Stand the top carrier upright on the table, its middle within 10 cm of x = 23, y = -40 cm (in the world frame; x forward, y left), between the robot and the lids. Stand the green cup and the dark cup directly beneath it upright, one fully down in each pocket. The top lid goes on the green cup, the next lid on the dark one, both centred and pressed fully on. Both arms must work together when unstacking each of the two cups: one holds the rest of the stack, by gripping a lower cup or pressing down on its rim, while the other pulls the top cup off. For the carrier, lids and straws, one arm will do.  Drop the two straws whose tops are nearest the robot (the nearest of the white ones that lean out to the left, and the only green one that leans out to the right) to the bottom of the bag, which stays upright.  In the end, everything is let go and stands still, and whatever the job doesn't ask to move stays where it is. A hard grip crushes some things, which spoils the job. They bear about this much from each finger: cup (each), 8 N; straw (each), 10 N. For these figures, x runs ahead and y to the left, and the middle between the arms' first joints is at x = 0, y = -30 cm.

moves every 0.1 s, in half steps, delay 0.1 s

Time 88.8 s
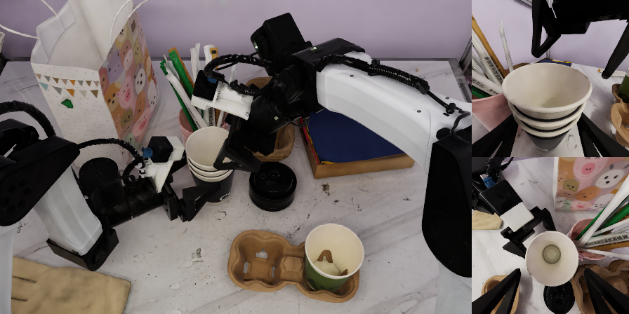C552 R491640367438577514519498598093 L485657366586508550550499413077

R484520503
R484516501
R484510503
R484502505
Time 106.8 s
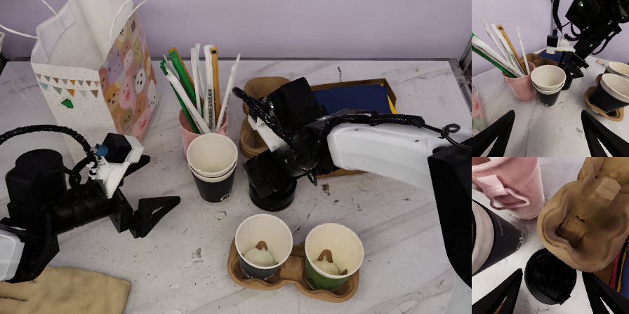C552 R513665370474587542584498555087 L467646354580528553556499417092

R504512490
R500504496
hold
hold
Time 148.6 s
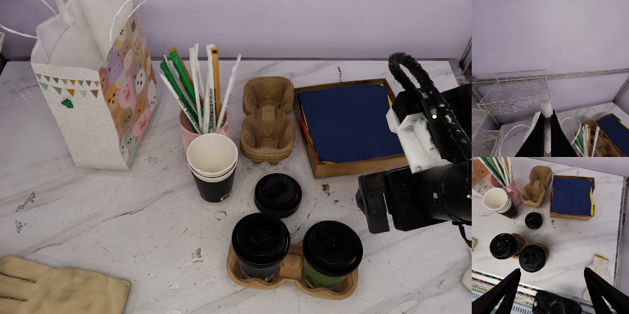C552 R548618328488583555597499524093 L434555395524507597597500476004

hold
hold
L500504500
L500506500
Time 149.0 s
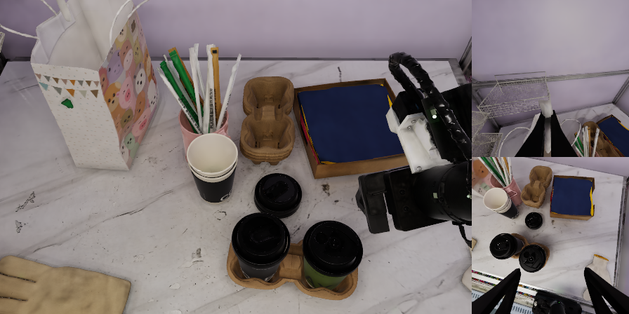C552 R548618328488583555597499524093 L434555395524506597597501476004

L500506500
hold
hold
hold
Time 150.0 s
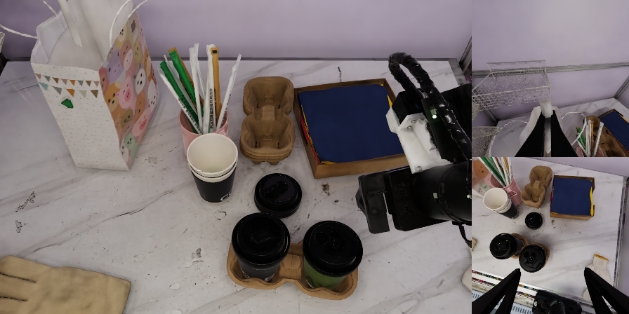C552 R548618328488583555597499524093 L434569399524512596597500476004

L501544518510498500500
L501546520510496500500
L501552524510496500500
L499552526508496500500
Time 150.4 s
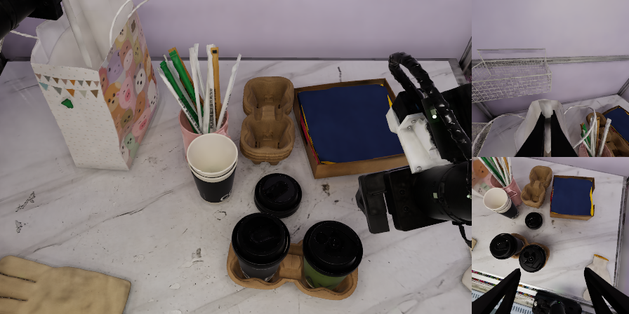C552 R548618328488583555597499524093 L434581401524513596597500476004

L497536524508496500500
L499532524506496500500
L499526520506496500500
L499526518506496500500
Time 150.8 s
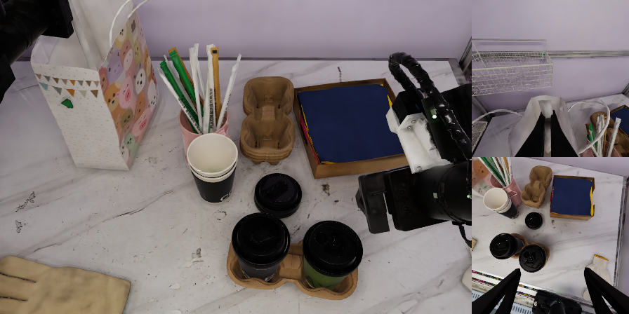C552 R548618328488583555597499524093 L434589404523511597597500477004

L499530518
L499526516
L499520514
L499518512
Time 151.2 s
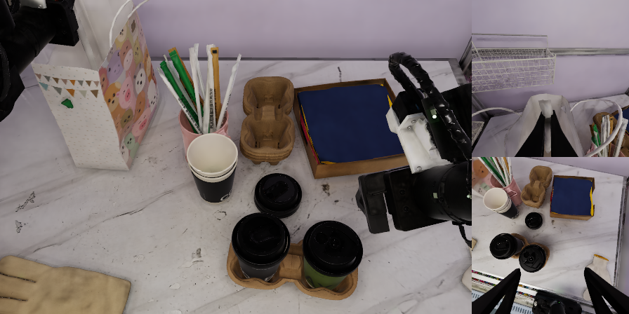C552 R548618328488583555597499524093 L434594406522510597597500478004

L499518512
L499522512
L499522512498496500500
L498518510
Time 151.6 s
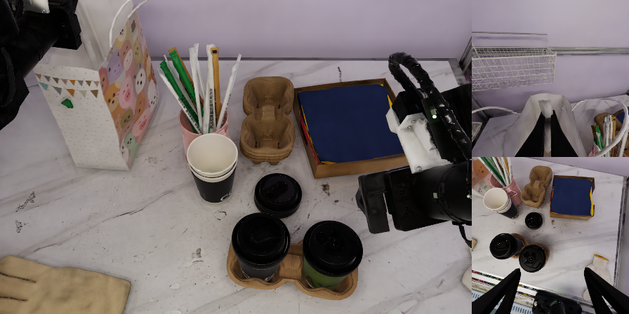C552 R548618328488583555597499524093 L434596407522510597597500478004

L498512508
L500508506
L500510506
L500510506
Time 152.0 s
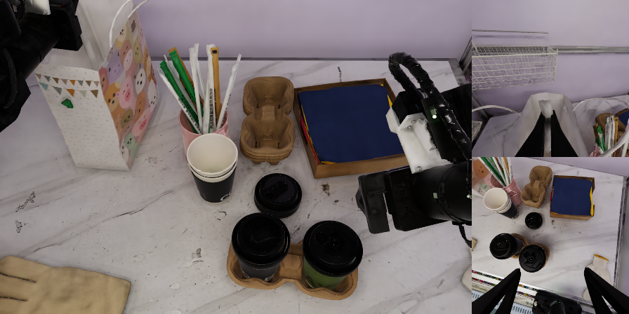C552 R548618328488583555597499524093 L434596407521510597598500479004

L502510504
L502508504
L502502502
hold
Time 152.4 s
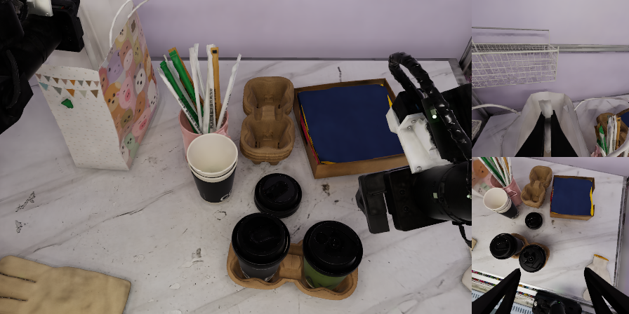C552 R548618328488583555597499524093 L434598408520511597598500479004

hold
hold
L500498500500500500522
L500498500500500500522
L500498500500500500513
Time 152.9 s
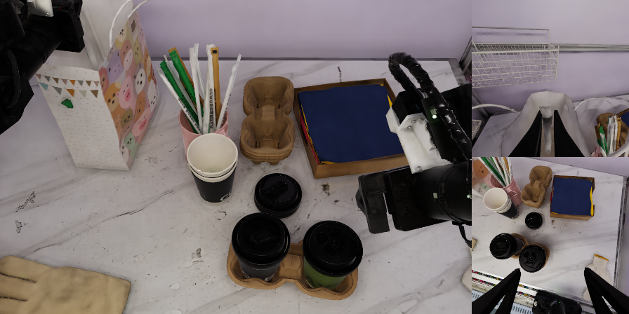C552 R548618328488583555597499524093 L434598408520511597598500480026

hold
hold
hold
hold
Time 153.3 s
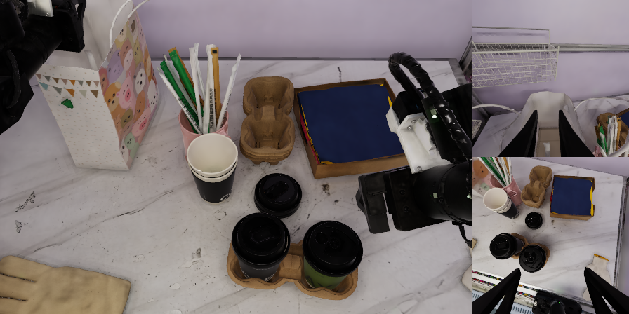C552 R548618328488583555597499524093 L434598408520511597598500480026

hold
L497496470498500502500
L491494440494498502500
L488492412490498502500
L488484424494498502500
L486482423494498502500
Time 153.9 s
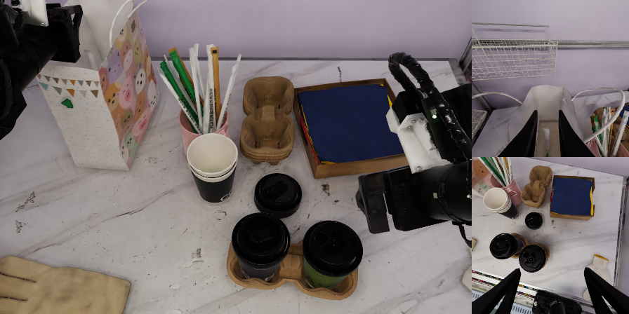C552 R548618328488583555597499524093 L433596399520513597598500480026

L486500423488496503500
L486518409480496503500
L489512428484496503500
L488508426484496503500
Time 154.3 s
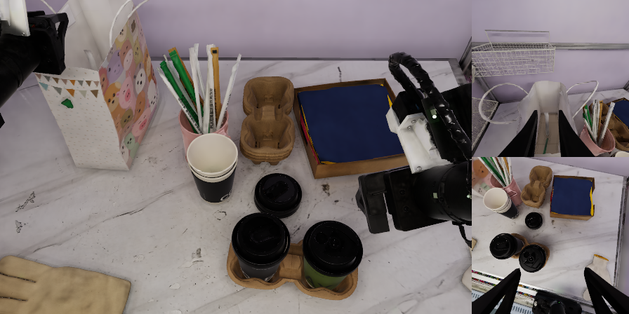C552 R548618328488583555597499524093 L432593387518515597598500482026

L488514422480496503500
L488522414476496503500
L488518426480496503500
L491518436478494503500
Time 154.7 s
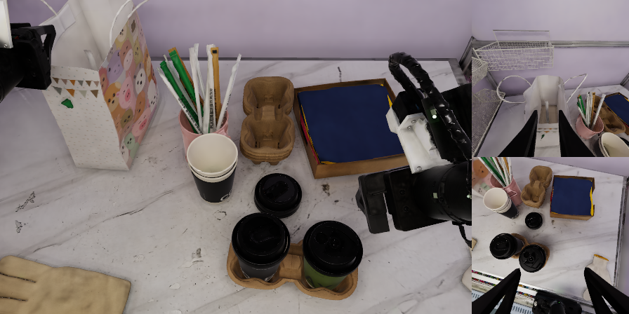C552 R548618328488583555597499524093 L431591378517519597598501483026

L496524448476494503500
L496520452476494503500
L494502456482494503500
L490492458488494501500
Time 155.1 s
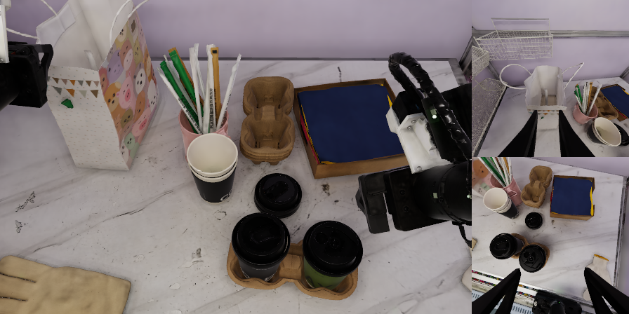C552 R548618328488583555597499524093 L431593370515530594599501484026

L492492464490494500500
L492496466490494500500
L494494468490494500500
L493492470492494500500
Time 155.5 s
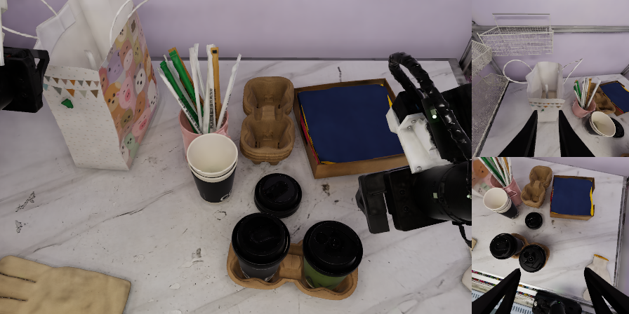C552 R548618328488583555597499524093 L431593367513535593599501486026

L493490470494496500500
L491492476
L491492482
L493492486
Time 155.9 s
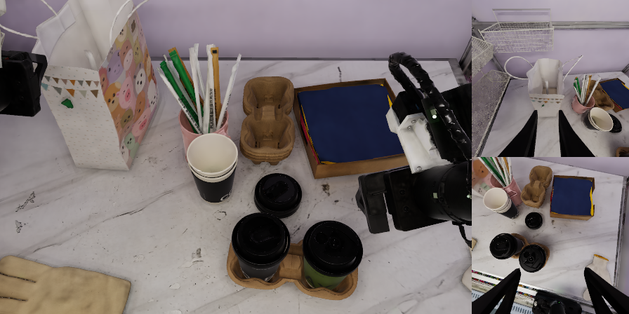C552 R548618328488583555597499524093 L431593364512537592599502486026

L493490488
L493488488
L493486488
L496486490
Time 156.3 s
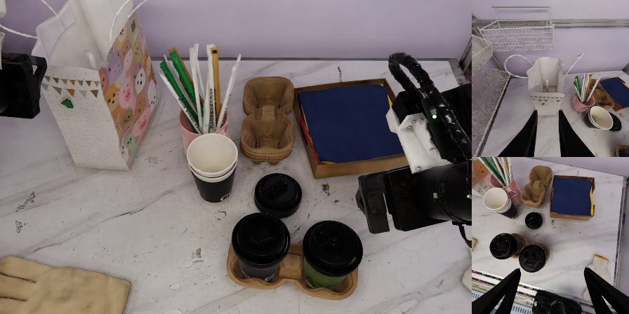C552 R548618328488583555597499524093 L431593364512538592599502486026

L496490494
hold
L498504500
L500504502
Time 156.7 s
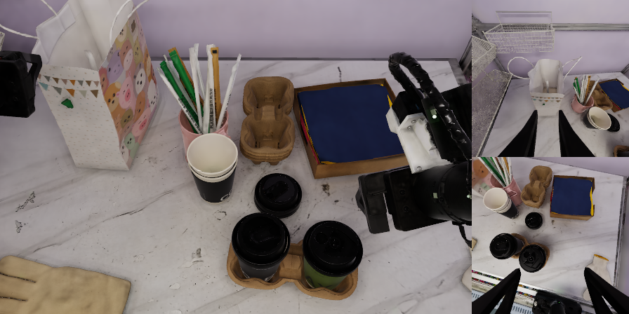C552 R548618328488583555597499524093 L430591363512537592599501487026

hold
hold
hold
hold
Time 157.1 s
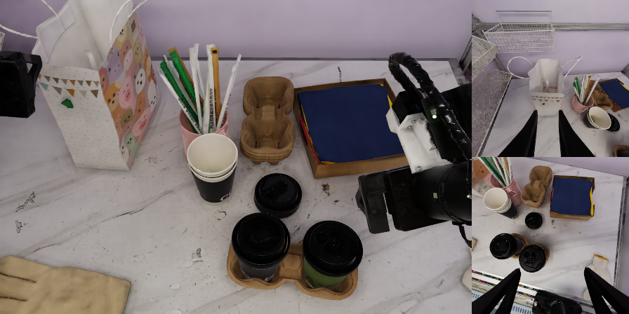C552 R548618328488583555597499524093 L430591363512537592599501487026

hold
hold
hold
hold
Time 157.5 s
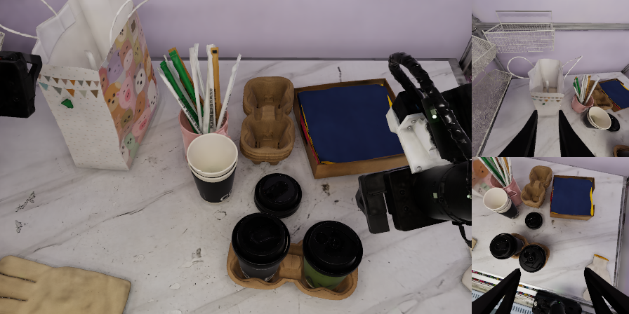C552 R548618328488583555597499524093 L430591363512537592599501487026

hold
hold
hold
hold
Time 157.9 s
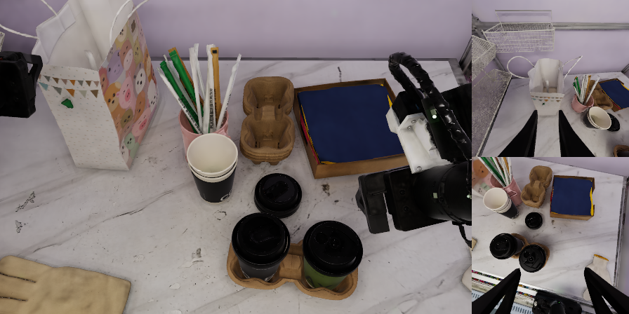C552 R548618328488583555597499524093 L430591363512537592599501487026

done
